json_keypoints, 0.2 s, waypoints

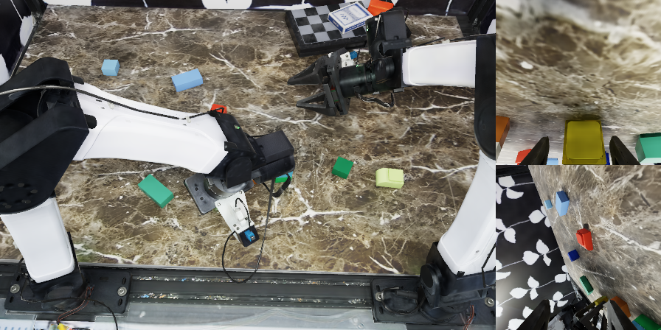R 369 -85 107, 13 89 -45, -32 -39 -87, 50. L 192 75 29, 34 23 -91, -55 83 0, 54. Camera -152 -1 689, 52 2 -86, 3 -100 0
{"right": {"points": [352.9, -190.7, 160.2, 380.0, -71.0, 136.9, 357.8, -98.0, 76.5]}, "left": {"points": [150.9, 47.5, 138.1, 171.2, 105.7, 28.6, 212.2, 43.6, 28.5]}}

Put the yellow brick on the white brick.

{"right": {"points": [353.0, -190.7, 160.2, 380.2, -70.9, 137.2, 357.9, -98.1, 76.4]}, "left": {"points": [149.5, 49.6, 131.8, 169.0, 108.3, 22.4, 210.0, 46.1, 21.7]}}
